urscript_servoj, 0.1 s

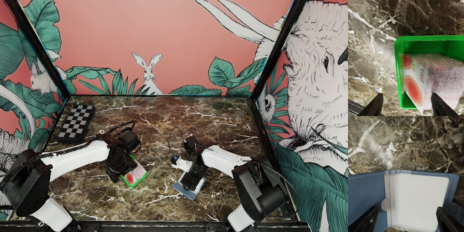R joints 29 89 46 -45 -11 -29, 201 -156 32, -6 18 -98, 84 -52 -15, 80. L joints -38 94 60 -57 0 -83, 212 129 69, -1 -1 -100, 68 -73 0, 65. Camera -128 -75 881, 63 -1 -77, 0 -100 1
servoj([0.5088, 1.5545, 0.8101, -0.7846, -0.1909, -0.5028]) # right
rq_move(36) # right
servoj([-0.6642, 1.6357, 1.0557, -0.9896, 0.0008, -1.4407]) # left
rq_move(77) # left

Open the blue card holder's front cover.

servoj([0.6707, 1.4929, 0.7276, -0.7072, -0.0759, -0.3019]) # right
rq_move(11) # right
servoj([-0.6642, 1.6357, 1.0557, -0.9896, -0.0001, -1.4407]) # left
rq_move(74) # left
